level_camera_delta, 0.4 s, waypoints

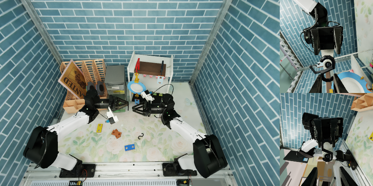R -26 604 381, -100 0 -2, 0 97 23, 38. L -73 594 413, 100 0 1, 0 96 27, 21. Camera 894, 0 77 64, 100 -1 0

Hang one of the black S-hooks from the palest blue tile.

R471500501500501500501 L500500500500500500495
